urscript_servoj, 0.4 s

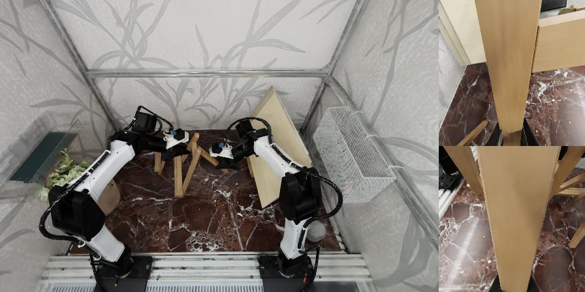R joints 20 108 94 -60 -50 -74, 337 -46 209, -10 79 -61, 98 17 7, 18. L joints -15 96 89 -44 49 59, 366 73 277, 19 -83 -52, -97 -9 -22, 18. Camera -119 -57 880, 64 0 -77, 0 -100 0
servoj([0.3467, 1.8809, 1.6411, -1.0447, -0.8756, -1.2948]) # right
rq_move(205) # right
servoj([-0.2616, 1.6797, 1.5540, -0.7710, 0.8589, 1.0242]) # left
rq_move(206) # left

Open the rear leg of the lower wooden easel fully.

servoj([0.3408, 1.8827, 1.6707, -1.1302, -0.8332, -1.3061]) # right
rq_move(239) # right
servoj([-0.2677, 1.7190, 1.6031, -0.8626, 0.8475, 1.0391]) # left
rq_move(245) # left
